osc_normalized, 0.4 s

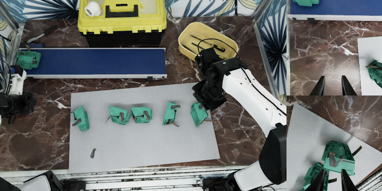R 285 -214 110, 0 0 -100, -83 -56 0, 29. L 288 393 143, 42 -1 -91, 0 -100 1, 31. Camera -4 6 871, 39 -1 -92, -2 -100 0

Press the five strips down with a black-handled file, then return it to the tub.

[0.191, -0.088, 0.009, -0.091, 0.000, 0.467, 0.37, 0.000, 0.000, 0.000, 0.000, 0.000, 0.000, 0.33]
